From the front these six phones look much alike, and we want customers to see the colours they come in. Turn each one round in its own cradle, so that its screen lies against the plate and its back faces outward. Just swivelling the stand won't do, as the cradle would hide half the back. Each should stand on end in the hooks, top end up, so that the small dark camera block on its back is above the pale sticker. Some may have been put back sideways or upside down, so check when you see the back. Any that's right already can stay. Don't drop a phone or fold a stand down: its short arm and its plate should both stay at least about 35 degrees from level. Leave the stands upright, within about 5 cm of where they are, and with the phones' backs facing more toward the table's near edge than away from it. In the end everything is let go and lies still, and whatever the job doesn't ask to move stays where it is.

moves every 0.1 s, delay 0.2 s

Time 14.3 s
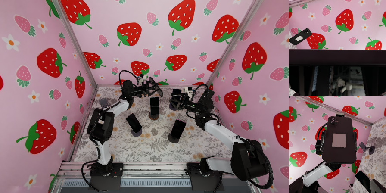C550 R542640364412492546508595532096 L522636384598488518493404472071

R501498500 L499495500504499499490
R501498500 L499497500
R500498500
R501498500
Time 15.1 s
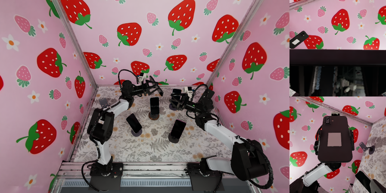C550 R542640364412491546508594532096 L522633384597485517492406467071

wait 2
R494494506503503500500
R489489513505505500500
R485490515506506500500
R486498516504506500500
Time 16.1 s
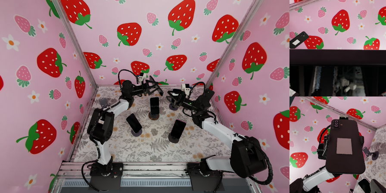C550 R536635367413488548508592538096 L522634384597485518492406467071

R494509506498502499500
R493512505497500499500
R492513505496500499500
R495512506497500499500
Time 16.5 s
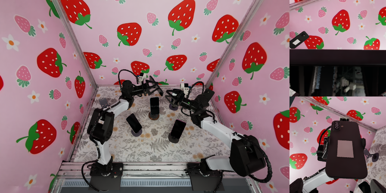C550 R534635367413487548508592538096 L522634384597485518492406467071

R496509505
R498508505
R498507505
R498507505
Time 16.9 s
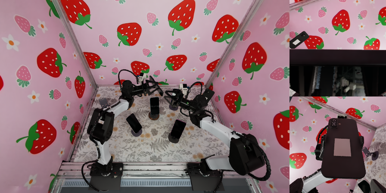C550 R533637368413488547508593537096 L522634384597485518492406467071

R498507505
R498506504
R499503502
hold
hold
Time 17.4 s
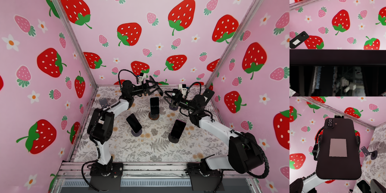C550 R533638369413490548508593535096 L522634384597485518492406467071

R496500503
R492500505499501500500
R487501508
R486501509
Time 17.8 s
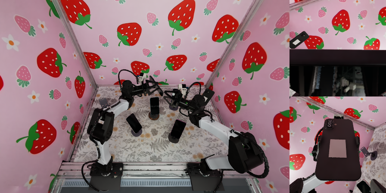C550 R532638369413489548508593535096 L522634384597485518492406467071

R489502509498501499500
R491502508
R493502506
R492504506
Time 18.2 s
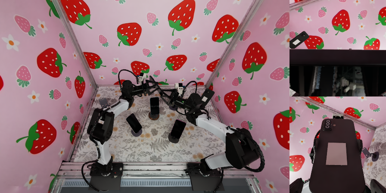C550 R527638372413489548508593535096 L522634384597485518492406467071

R493507505497500498500
R494503505499500498500
R495500504500500499500
R496500502501500499464
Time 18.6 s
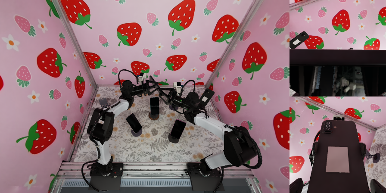C550 R525637373413489548508593535096 L522634384597485518492406467071

R498502501500500499464
R499503501500500499481
R499500499500500500490 L500502501
R500500499501500500490 L500502501
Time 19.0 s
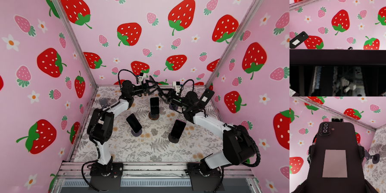C550 R524637374413490549508593535071 L522633384597485518492406467071

R500500499500500500490
L501502500
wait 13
L500501501499500500525
L500501501499500500525
L500501501499500500517
R502499501
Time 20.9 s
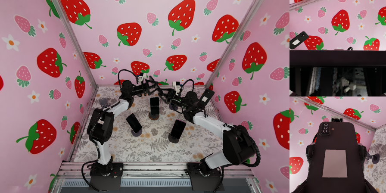C550 R523638374413490549509594534071 L522633384597485518492406467094

R502498501
R502497501
R502498501 L494506498499501501500
R502498501 L489510495498502502500
R501498500 L481510492499502502500
R500498499 L476503490
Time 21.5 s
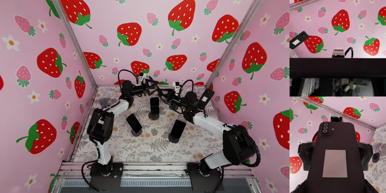C550 R523638374413490548509594534071 L522635384597486518492405468094

R500497498505500497490 L468497487501502500500
R500495497509500494490 L465496486500501501500
R499496495514501489490 L465497481497498503500
R498495493518501485490 L467497479495495506500
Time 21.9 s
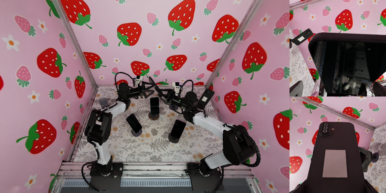C550 R523639373413491548511593536071 L513639383597488519494404471095

R497495493521501483490 L470496475491490509500
R497495494522501481490 L473498475488486512500
R495495495523501480490 L477499477485484513500
R494494494524501480490 L479500480484482515500
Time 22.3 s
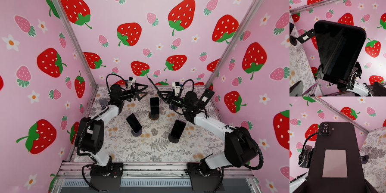C550 R524641372413497549525583550071 L503634375596494528501403475095

R494494494524501480490 L481508483481482516500
R494494494524501480490 L483511484479482517500
R495494495524502480490 L483509485479482517500
R495493495524502480490 L484509483479483517500
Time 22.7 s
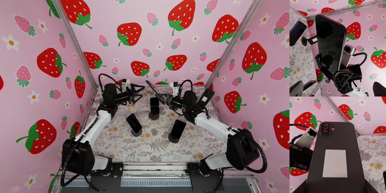C550 R522642371413505549540564565071 L497630368589509545516402488095

R496493495524502480490 L484509484478482516500
R496492496524501480490 L484509485477481515500
R496492496524501480490 L485509489477481516500
R496492496524501480490 L485510491477481516500
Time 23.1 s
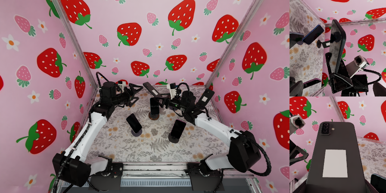C550 R521644370415512552552539576071 L494629364577530556530405509095

R496492495524501480490 L485509494478480516500
R496491495524502481490 L486513496477480516500
R497491495524502481490 L487514498477480516500
R497492496523502481490 L487512499477479516500
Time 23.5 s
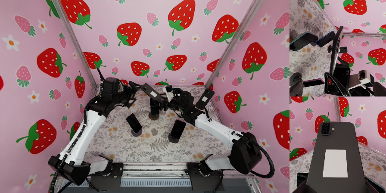C550 R520646368419518556558511581071 L492626362561548562539413529095

R497495496522502480490 L488511499479481515500
R497498497522502480490 L488511499480482514500
R497499496521501480490 L489513497484486511500
R498498496521501481490 L491512497487489508500
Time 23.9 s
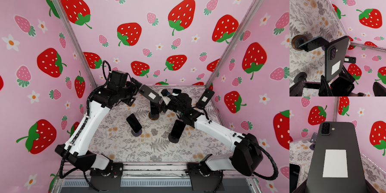C550 R518647367423522560557481580071 L491624364544564563543424548095

R500497497516501486490 L492513495490493506500
R499496497516501487490 L494510496492496504500
R498496497517502486490 L496509496494498503500
R497498495518501485490 L498508496495499502500
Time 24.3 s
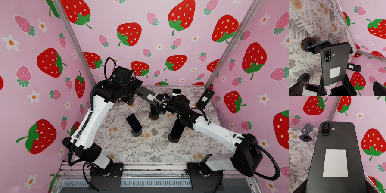C550 R518647367428523565552457574071 L490625364535571561542430557095

R497497495517501486490 L499506497496499502500
R498496497514501489490 L499506498496499501500
R499493498511501493490 L500505498497500501500
R499491498508500497490 L500504499
